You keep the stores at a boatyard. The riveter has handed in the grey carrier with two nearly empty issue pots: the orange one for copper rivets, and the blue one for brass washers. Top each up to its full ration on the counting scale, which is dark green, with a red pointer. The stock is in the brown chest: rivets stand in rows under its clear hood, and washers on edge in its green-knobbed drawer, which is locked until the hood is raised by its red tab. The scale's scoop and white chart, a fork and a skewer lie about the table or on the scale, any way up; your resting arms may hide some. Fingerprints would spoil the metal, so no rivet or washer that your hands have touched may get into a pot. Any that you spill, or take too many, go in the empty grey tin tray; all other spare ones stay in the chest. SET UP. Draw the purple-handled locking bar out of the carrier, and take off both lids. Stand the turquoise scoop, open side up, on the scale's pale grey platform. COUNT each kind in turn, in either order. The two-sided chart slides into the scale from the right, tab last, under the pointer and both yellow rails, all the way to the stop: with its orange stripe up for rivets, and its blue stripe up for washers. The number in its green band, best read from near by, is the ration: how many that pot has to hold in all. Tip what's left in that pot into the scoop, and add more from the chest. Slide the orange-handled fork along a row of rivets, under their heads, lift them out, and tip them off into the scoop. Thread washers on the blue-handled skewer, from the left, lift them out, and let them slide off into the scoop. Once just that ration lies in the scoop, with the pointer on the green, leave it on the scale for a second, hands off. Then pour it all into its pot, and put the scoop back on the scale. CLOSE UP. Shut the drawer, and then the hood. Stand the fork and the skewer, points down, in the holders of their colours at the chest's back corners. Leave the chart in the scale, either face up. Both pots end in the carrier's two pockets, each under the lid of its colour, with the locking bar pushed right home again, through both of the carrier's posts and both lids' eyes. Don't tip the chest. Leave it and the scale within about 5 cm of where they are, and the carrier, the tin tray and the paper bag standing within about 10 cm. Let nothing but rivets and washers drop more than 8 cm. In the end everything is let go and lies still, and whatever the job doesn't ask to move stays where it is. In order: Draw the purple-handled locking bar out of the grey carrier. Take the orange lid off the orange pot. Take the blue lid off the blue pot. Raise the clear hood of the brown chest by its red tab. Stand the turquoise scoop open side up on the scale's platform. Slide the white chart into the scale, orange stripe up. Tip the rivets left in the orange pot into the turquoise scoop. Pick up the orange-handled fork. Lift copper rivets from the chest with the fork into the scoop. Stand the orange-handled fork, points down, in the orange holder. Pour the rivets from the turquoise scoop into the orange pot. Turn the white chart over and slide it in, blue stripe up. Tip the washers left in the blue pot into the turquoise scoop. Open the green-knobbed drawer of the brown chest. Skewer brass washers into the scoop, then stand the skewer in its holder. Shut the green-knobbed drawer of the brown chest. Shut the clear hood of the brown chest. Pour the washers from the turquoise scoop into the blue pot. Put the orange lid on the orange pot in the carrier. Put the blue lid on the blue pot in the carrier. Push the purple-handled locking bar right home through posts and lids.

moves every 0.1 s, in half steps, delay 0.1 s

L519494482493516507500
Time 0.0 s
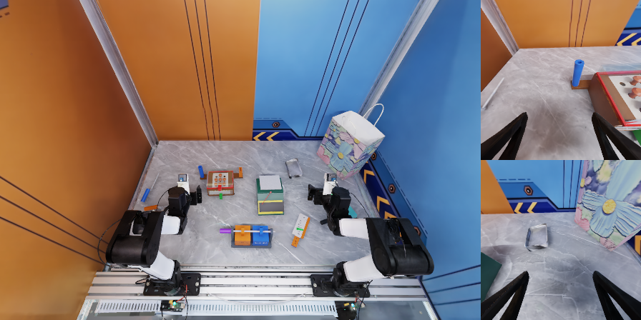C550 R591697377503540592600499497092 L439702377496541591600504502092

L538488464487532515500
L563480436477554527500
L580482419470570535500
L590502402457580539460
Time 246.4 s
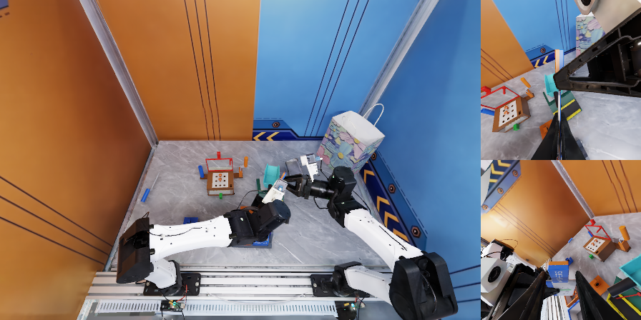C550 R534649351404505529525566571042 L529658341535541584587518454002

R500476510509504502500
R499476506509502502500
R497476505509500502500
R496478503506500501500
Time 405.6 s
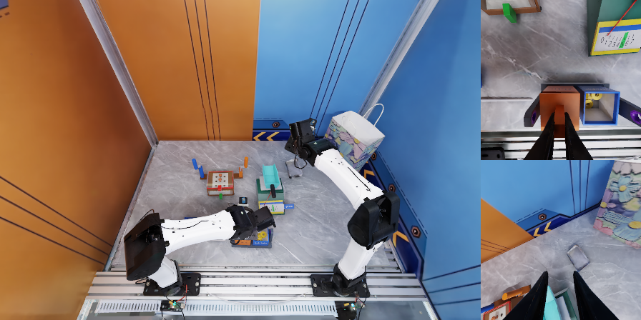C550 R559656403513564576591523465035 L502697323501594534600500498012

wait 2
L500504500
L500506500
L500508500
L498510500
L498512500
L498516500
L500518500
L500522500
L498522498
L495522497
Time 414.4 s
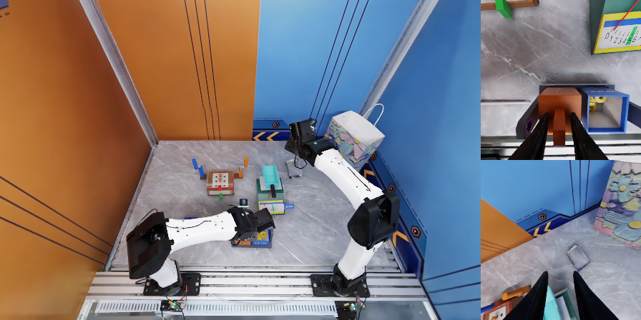C550 R559656403513564576591523465035 L502701323501594534600500497031

L502494502
L500494500
L501484494
L500474488
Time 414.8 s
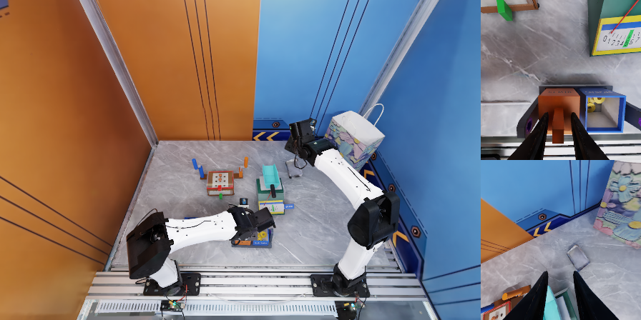C550 R559656403513564576591523465035 L503700323501594535600500497032

L501462484
L498458482
L490450482
L484442481
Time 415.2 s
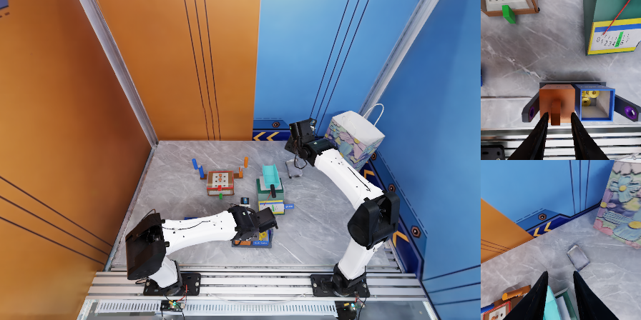C550 R559656403513564576591523465035 L504695321501594535600500497032

L461446489
L441452500498498500500
L398466512
L365478521
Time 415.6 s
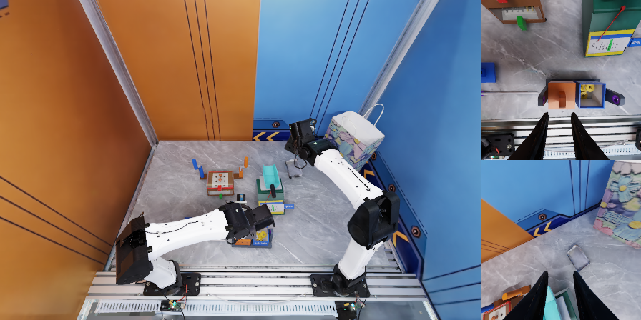C550 R559656403513564576591523465035 L499686321503593536600497499032

L339510522493508507500
L336532519491514508500
L343552519491518508500
L355558521491522506500
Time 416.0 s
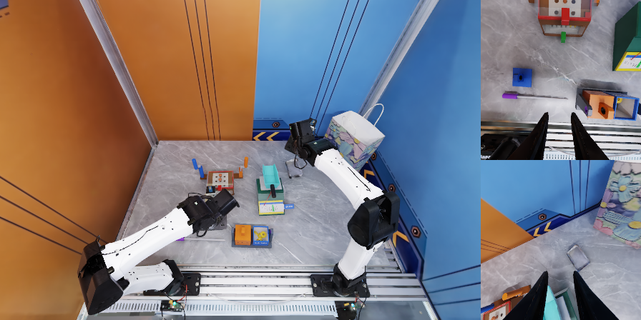C550 R559656403513564576591523465035 L472684327499593537600499507032

L381570526496524503500
L400578530498526498500
L436572527501530496500
L461558530505528495500
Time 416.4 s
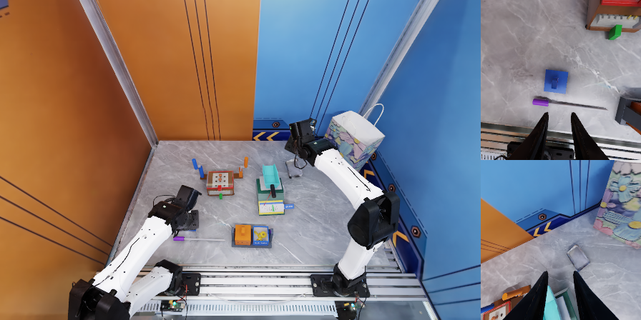C550 R559656403513564576591523465035 L444697330493595531599504511032

L493532528509528494500
L511516522509524492500
L516508517507518493500
L516510509505514493500
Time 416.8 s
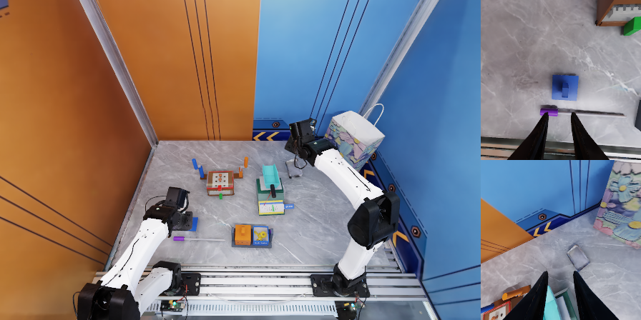C550 R559656403513564576591523465035 L442699332496594533600503503032

L513510505503510493500
L513512504503508493500
L509508504501506494500
L507504503
